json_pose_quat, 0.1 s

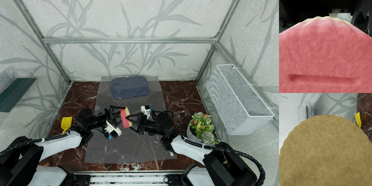R 240 -4 218, 25 97 -2, -2 -1 -100, 81. L 289 27 217, 35 -94 -1, -1 1 -100, 80. Camera -51 -59 800, 64 0 -77, 0 -100 0
{"right": {"position": [0.240, -0.004, 0.218], "rotation": [0.696, -0.707, 0.096, -0.083], "gripper": 0.081}, "left": {"position": [0.289, 0.027, 0.217], "rotation": [0.122, -0.130, 0.700, -0.691], "gripper": 0.080}}

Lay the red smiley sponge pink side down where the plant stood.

{"right": {"position": [0.239, -0.005, 0.214], "rotation": [0.692, -0.710, 0.098, -0.080], "gripper": 0.040}, "left": {"position": [0.288, 0.029, 0.216], "rotation": [0.117, -0.132, 0.701, -0.691], "gripper": 0.095}}
